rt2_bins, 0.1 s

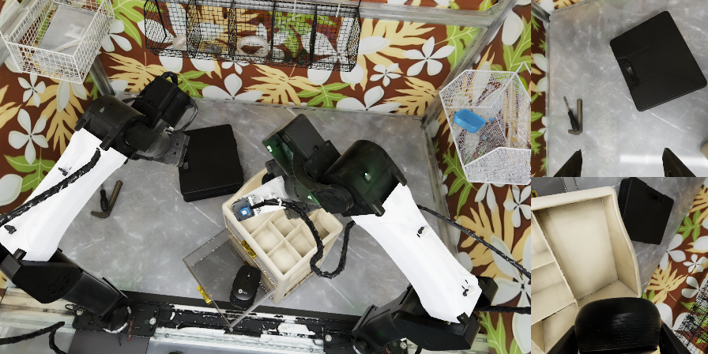R 220 -65 353, 46 29 -84, 70 46 55, 59. L 316 198 304, 51 17 -84, -6 -97 -23, 66. Camera -91 -46 887, 52 2 -86, 9 -100 3

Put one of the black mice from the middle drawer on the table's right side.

0 132 122 128 128 129 125 204 128 128 128 128 128 128 78
